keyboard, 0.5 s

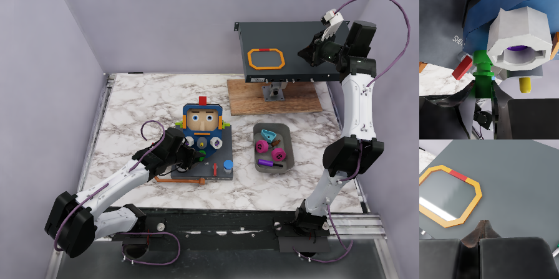R 326 584 685, -55 28 79, 82 2 57, 0. L -34 818 391, 47 73 49, 36 -67 65, 19. Camera 956, 0 87 49, 100 -1 0

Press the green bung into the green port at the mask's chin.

L> d1 f10 w9 x14
